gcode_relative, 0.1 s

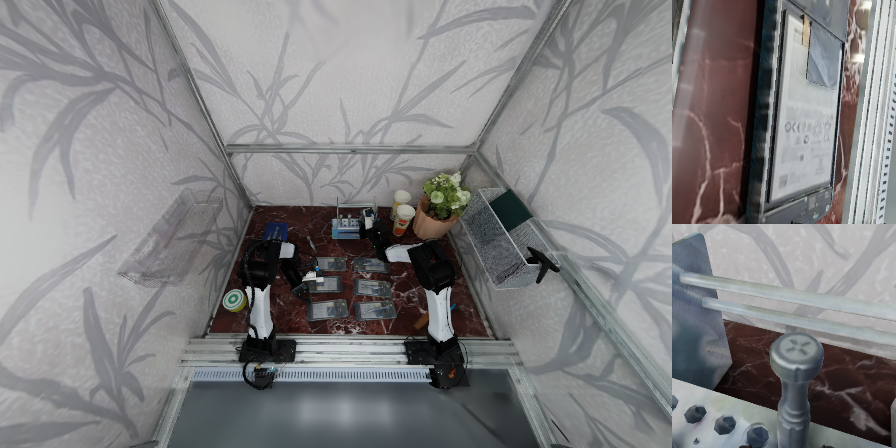R 542 -75 117, 91 33 -25, 34 -94 0, 30. L 180 173 27, -63 -51 -59, -61 -16 78, 4. Camera -111 53 895, 63 1 -77, 1 -100 0

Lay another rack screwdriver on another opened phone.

T1 G91 G1 X3.6 Y1.2 Z1.0 A0.5 B-0.1 C-0.1 S30.0
T2 G91 G1 X-0.1 Y0.0 Z0.4 A0.0 B0.0 C0.0 S3.7
